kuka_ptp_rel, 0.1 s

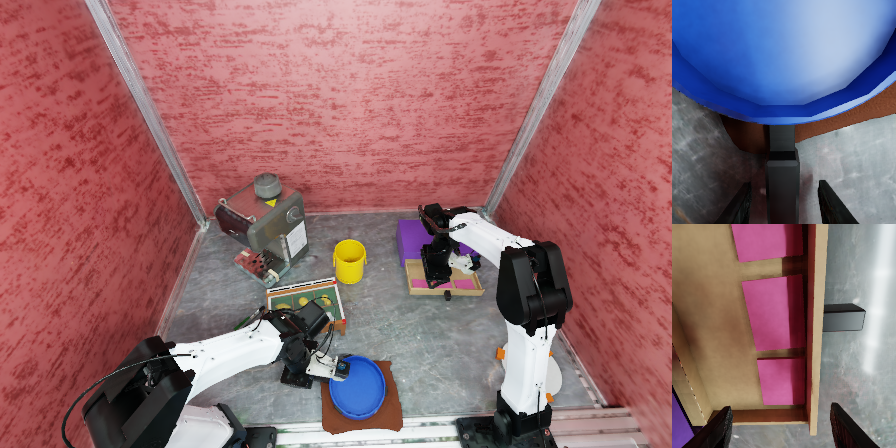R joints 11 118 94 -66 -1 106, 386 -229 75, 1 -1 -100, -100 8 -1, 61. L joints -44 80 38 -43 9 59, 138 133 29, -4 -17 -98, -97 25 0, 42. Camera -99 62 803, 70 -1 -71, -4 -100 -2

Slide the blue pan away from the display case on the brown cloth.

R: GRIP(61.9)
L: GRIP(42.1)
